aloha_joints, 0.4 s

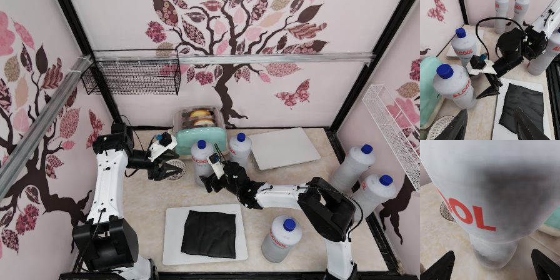R joints 48 115 67 25 7 2, 389 100 129, 69 60 -40, 66 -75 0, 94. L joints 10 89 92 -84 61 79, 302 206 314, 22 -84 -49, -96 -26 1, 54. Camera -128 87 918, 66 1 -75, -1 -100 -2
[0.183, 1.562, 1.600, -1.462, 1.064, 1.379, 0.57, 0.837, 2.015, 1.169, 0.431, 0.114, 0.036, 0.99]

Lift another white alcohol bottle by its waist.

[0.183, 1.562, 1.600, -1.462, 1.064, 1.379, 0.57, 0.822, 2.115, 1.188, 0.691, 0.086, 0.013, 1.00]
